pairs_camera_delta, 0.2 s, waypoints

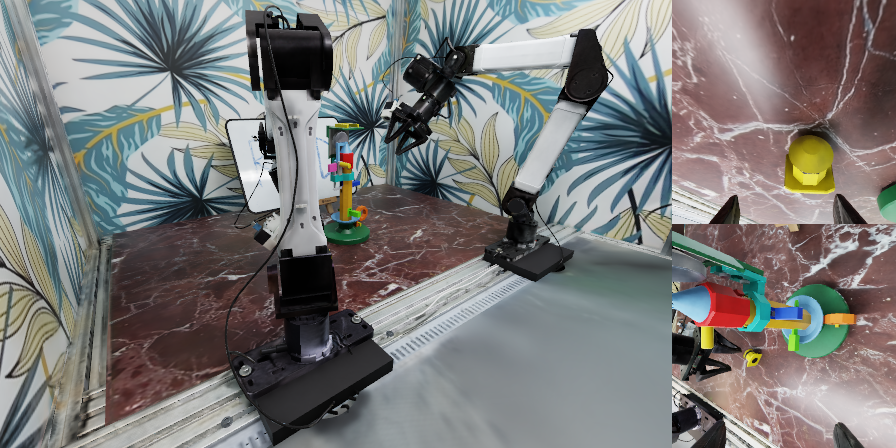R 153 -207 786, -64 74 21, 59 30 75, 58. L -42 48 676, 36 86 35, -18 -31 93, 50. Camera 349, 0 -93 -36

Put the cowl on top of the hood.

R: position x=-1 y=+0 z=+0 rotation rx=+0.2 ry=+0.4 rz=-0.1 grip=-1 | L: position x=-12 y=-13 z=+9 rotation rx=+2.7 ry=-3.1 rz=+3.1 grip=+1
